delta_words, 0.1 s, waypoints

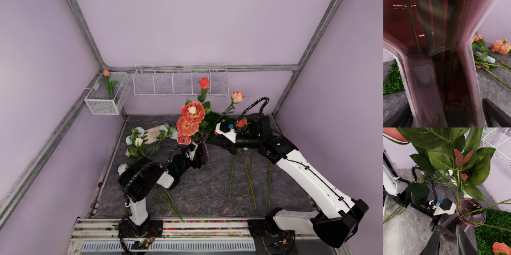R 96 543 391, -85 42 32, 27 -17 95, 23. L 31 772 481, 61 16 78, 79 -1 -62, 86. Camera 878, -1 76 65, 100 1 0

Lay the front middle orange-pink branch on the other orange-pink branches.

R left 13 up 44 near 20 tipaway 10 ccw 12 tipleft 10 open 1 L up 20 near 6 tipaway 5 cw 1 tipright 3 close 41
